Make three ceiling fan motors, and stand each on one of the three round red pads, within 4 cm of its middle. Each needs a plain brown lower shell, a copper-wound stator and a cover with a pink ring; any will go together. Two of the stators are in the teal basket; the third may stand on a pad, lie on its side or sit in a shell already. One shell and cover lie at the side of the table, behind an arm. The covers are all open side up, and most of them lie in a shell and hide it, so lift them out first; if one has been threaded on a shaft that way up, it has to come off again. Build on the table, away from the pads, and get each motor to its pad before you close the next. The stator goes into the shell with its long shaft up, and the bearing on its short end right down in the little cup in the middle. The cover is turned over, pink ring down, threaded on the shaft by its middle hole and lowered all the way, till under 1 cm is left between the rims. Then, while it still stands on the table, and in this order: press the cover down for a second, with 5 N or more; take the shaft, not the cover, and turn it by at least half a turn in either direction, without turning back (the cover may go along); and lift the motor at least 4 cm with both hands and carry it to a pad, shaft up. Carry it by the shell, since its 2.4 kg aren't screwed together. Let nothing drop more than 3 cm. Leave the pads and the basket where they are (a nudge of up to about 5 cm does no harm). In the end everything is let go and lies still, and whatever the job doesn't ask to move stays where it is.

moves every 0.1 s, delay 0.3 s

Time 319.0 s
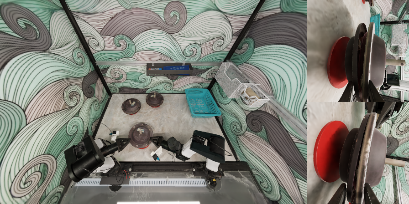C550 R492684310414527544474404508025 L452681309580526554527404506023

R501510496 L503510496
R501510496 L503511495
R501510496 L503510495
R501508496 L503509495
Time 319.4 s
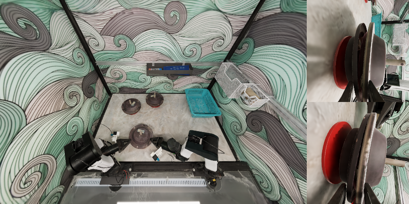C550 R492688310414527544474404508025 L452685309580526554527404506023

R501508495 L503508494
R501507495497498500490 L503508494496499499490
R501507495497498500490 L504508494496500499490
R501507495497498500490 L504507494496500499490
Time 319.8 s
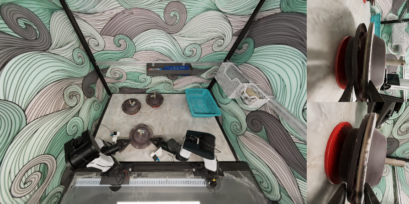C550 R492688310414526545474404506025 L452685309580524555527404503023

R501507495497498500490 L504507494496499499490
R501507495497498500490 L503507494495499499490
R501506496497499500490 L503507494495500499490
R501506496496499499490 L503507494494500499490
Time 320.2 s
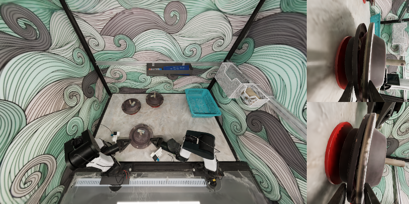C550 R492688310414525545474404505025 L452685309580524555527404502023

R501506496496499499490 L503507494494500499490
R501506496497499499490 L503506494494500499490
R501506496497499499490 L503506494494500499490
R501505497497499499490 L504506494494500499490
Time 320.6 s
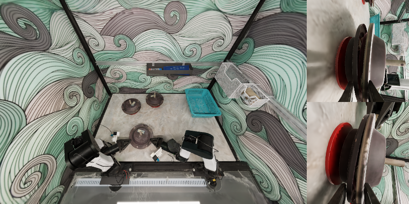C550 R492689310414525545475403505025 L452686309580523556527404501023

R501505497497499499490 L504506494494500499490
R501505497497499499490 L503506494494500499490
R501506497497499499490 L503506493493501499490
R501506497497499498490 L503506493493501499490
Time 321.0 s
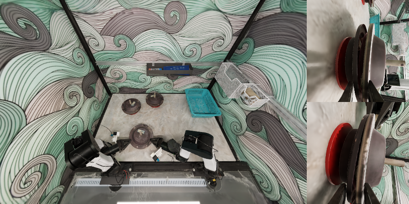C550 R492689310414525544475403505025 L452686309579523556527404501023

R501505497497499498490 L504506493493501499490
R501506498497499498490 L504505493493501499490
R502506498498499498490 L504505493493501500490
R502506498498499498522 L503505493493501500523
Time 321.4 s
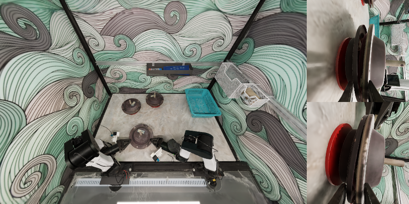C550 R492689310414524544475403505025 L452686310579522557527404501023

R501506498498500498522 L503505494494501500523
R502506500499500497519 L503504494494502500520
R509510515501508494500 L502503496495501500500
R512511522502512493500 L501502498496501500500
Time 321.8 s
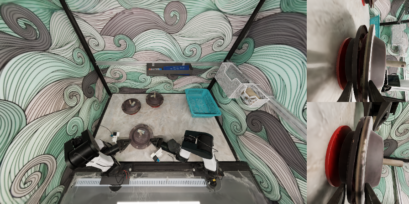C550 R490687305409522536478403506045 L452686309579523557527404502045

R512511521502512494500
R511509519502511494500
R509506516502509496500
R516501508502507497500 L492496495
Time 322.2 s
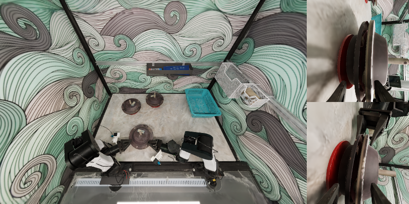C550 R490688304409524534477403507046 L453687308580525555527404505045

R523495500502505498500 L484493490
R529489493501503499500 L478489486
R528484490 L481486479502503499500
R523484496501502502500 L487484478502505499500
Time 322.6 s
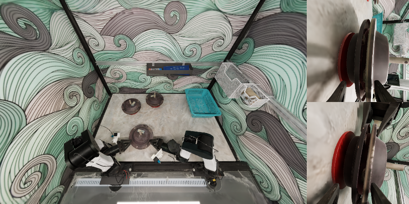C550 R495690306413528540473404508046 L450687308579526556526404508045

R518486501501503502500 L491483479501506499500
R509484517500506502500 L495482492500505502500
R504481528500507502500 L497480504498503504500
R500486524500506501500 L499484507498502504500
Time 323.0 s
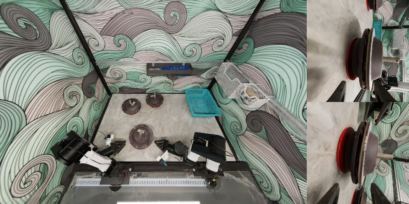C550 R503685304413527542474404507046 L442685305576527559528404508045

R496486526499506501500 L502482515498501504500
R495486527498505499500 L505479523498500503500
R495481531498506500500 L505477529500500505500
R497477531498507500500 L505474536502501508500
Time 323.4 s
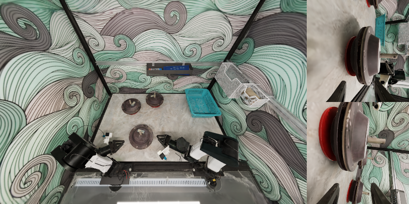C550 R505679312417524550477403508046 L441680305577535554537407506045

R498484524496505498500 L506475537502501507500
R498491516496503497500 L505479533502500505500
R498497509496502498500 L502482531503498505500
R497502503497500499500 L501485529503498505500
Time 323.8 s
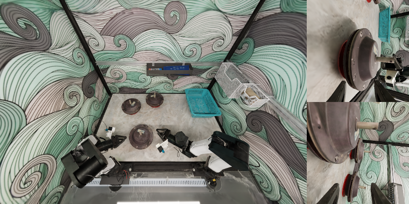C550 R505671322421523557478403509046 L446673312577544546549413501045

R496501501 L501486528505499506500
R495497502 L498488527505499507500
R495496502 L495491522505498506500
R495495502 L495491520505498506500
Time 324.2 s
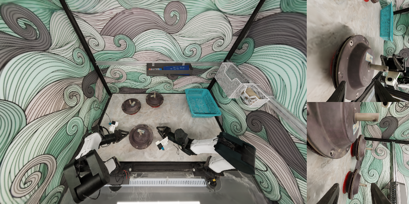C550 R506671324423527557475404512046 L450669318576548544553415499045

R495496502 L495491518506499506500
R496497501 L497489518507500506500
R498499500 L496489519508499506500
L497488519508499506500
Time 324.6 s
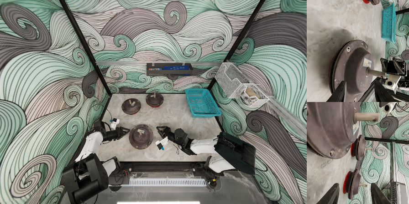C550 R505670325422526557476404512046 L451668321575551543556417501045

L496489518508499505500
L495490516508499504500
L494491514508499504500
L495492513507500503500
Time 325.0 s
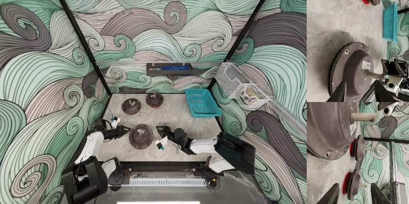C550 R505670325422526557477404513046 L452667323573552544558419500045

L495492512507500503500
L495492512507500503500
L496494510506500503500
L498496507504500502500
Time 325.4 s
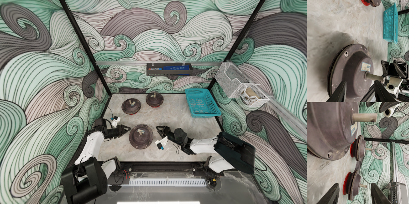C550 R505670325422526557477404513046 L451666324572553544559419500045

L499498503
L499499502
hold
hold
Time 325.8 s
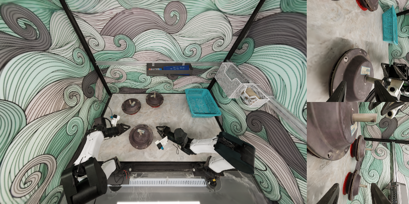C550 R505670325422526557477404513046 L450665326571552547561421496045

hold
hold
hold
hold
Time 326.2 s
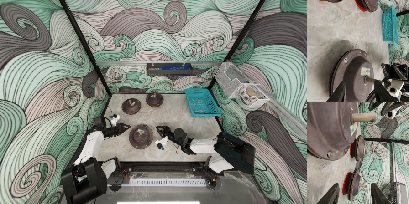C550 R505670325422526557477404513046 L450664327571552547561421495045

hold
hold
hold
hold
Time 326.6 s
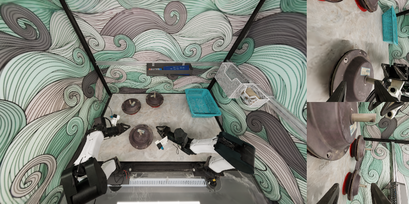C550 R505670325422526557477403513046 L450664327571552547561421495045

hold
hold
hold
hold
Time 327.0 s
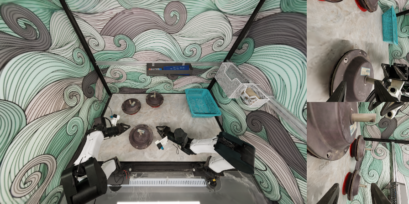C550 R505670325422526557477403513046 L450664327571552547561421495045

done
